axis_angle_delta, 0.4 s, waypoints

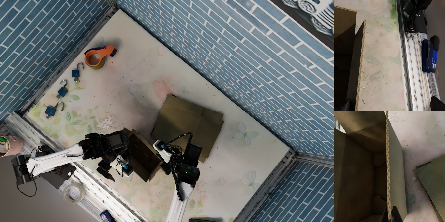R 350 -63 166, -19 66 -72, 94 -8 -32, 2. L 200 25 192, -32 -66 -68, -93 7 37, 89. Camera 445 -27 1355, 6 5 -100, 62 -79 0

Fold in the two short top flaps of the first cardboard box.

right position: 0.0 0.0 0.0; gripper: 2.8
left position: 0.1 0.0 0.0; rotation: 0.38 -0.91 0.18 0.2; gripper: 9.0
